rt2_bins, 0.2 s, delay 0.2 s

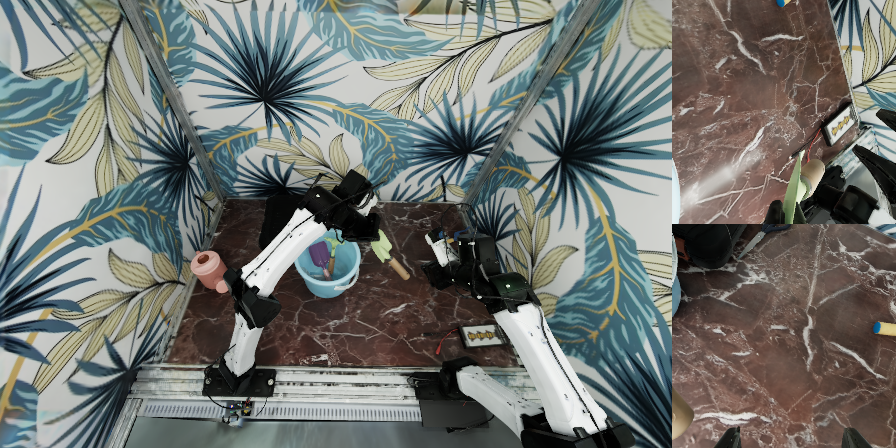R 266 -238 259, 64 19 -74, 42 -90 14, 52. L 316 -74 311, 14 -64 -75, -34 -75 57, 4. Camera -97 47 886, 62 -1 -78, 1 -100 3

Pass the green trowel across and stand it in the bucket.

0 139 123 126 130 133 114 111 128 147 134 133 123 142 255
